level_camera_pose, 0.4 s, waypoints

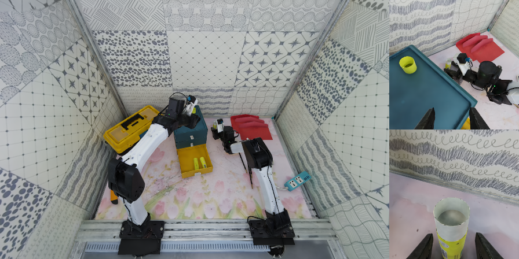R 153 875 733, -36 28 89, 92 0 38, 46. L 6 603 569, 55 56 62, 80 -15 -58, 37. Camera 901, 0 77 63, 100 0 0
R538719433464528589592500538046 L501651392555556562580485442037

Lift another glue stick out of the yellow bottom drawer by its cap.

R540716427462527589592500539046 L505658372535568564592486464036
